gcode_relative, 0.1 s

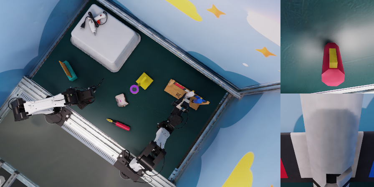R 538 -324 158, 99 6 -10, 6 -100 -1, 26. L 153 176 110, -2 1 -100, -23 -97 0, 56. Camera 313 -144 1471, 6 4 -100, 58 -81 0

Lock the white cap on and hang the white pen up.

T1 G91 G1 X0.3 Y0.4 Z-1.4 A0.0 B0.0 C0.0 S0.0
T2 G91 G1 X0.0 Y0.0 Z0.0 A0.0 B0.0 C0.0 S56.4
